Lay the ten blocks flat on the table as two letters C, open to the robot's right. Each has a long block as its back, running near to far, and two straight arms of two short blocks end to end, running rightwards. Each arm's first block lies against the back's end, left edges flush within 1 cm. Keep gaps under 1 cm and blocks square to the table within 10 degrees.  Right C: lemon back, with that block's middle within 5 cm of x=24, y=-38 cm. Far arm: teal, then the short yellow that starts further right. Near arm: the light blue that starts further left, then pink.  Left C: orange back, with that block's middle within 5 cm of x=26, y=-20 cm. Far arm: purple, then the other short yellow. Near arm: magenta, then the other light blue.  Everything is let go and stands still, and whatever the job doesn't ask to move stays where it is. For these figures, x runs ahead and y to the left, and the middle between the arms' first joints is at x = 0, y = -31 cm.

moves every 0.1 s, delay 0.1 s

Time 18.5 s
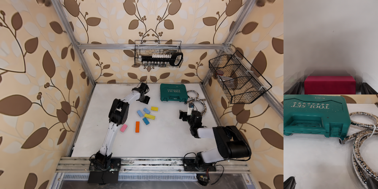C551 R589711374504545589600498496093 L503726410516591537592500461080

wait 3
L501500500500500501460
L500500500500500501460
L500500500500500500460
L501499500500500500460
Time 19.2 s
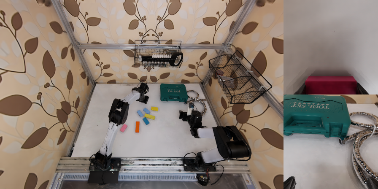C551 R589711374504545589600498496093 L503726410516591537592500460059

L501499500500500500460
L501499500500500500460
L501488500
L501476500
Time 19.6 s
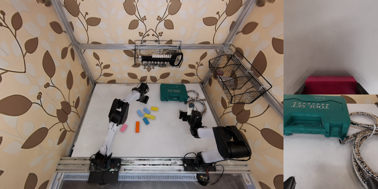C551 R589711374504545589600498496093 L503726410516592537592500460059

L501465499501499500490
L502457499501498499490
L500462484501495500490
L499465472502493499490
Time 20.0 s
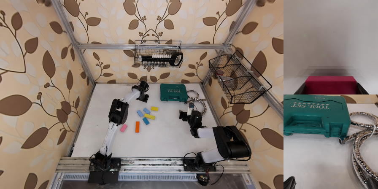C551 R589711374504545589600498496093 L503721410515592535592500461059

L496469459503492499490
L500466458505493498490
L505464465509493496490
L505466469510492496490
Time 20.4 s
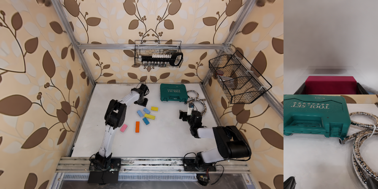C551 R589711374504545589600498496093 L500719395510595530594501466059

L503472468509492496490
L502475466509492496490
L501477465509492496490
L501478464509492496490
